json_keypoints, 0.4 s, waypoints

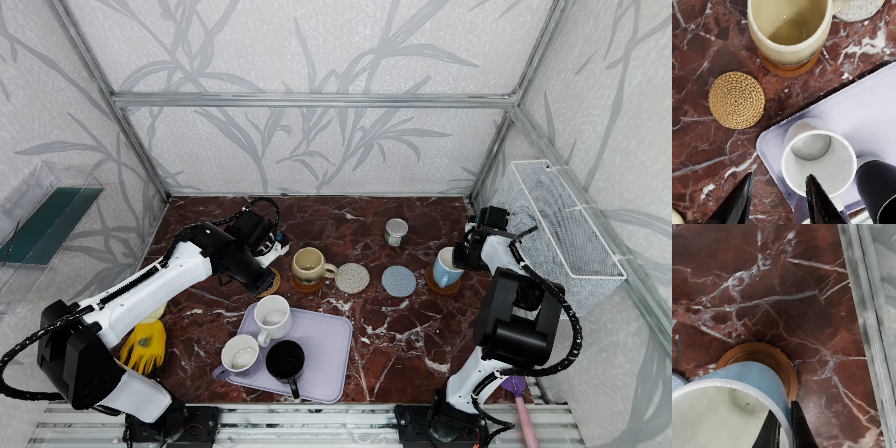R 386 -432 99, 40 -9 -91, -22 -98 0, 9. L 281 115 175, 25 -16 -95, -65 -76 -5, 39. Camera -124 -62 877, 64 0 -77, 0 -100 0
{"right": {"points": [337.9, -421.2, 208.2, 389.0, -418.4, 98.7, 382.7, -446.5, 98.9]}, "left": {"points": [251.1, 134.1, 289.6, 262.0, 92.7, 173.6, 300.7, 137.6, 176.4]}}

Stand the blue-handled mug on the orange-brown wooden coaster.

{"right": {"points": [338.0, -421.3, 207.2, 391.3, -406.5, 97.6, 380.2, -457.1, 97.6]}, "left": {"points": [245.0, 139.1, 286.4, 255.9, 97.1, 170.5, 295.3, 142.8, 173.4]}}
